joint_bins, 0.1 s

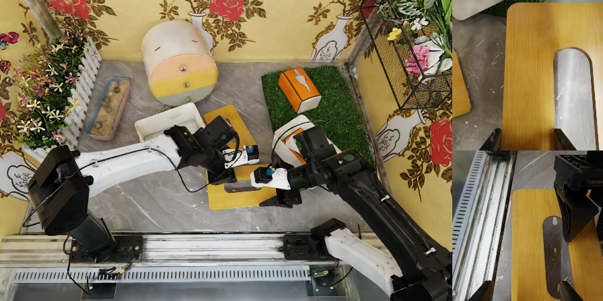R joints 24 54 44 -61 -42 -63, 121 -130 174, -6 71 -71, 100 9 1, 61. L joints -56 98 70 -36 15 24, 196 -54 124, 4 -49 -87, -99 -12 2, 44. Camera -103 -20 846, 46 -2 -89, -1 -100 2

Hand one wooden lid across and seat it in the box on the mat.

128 128 127 129 128 128 168 128 128 128 128 128 128 81
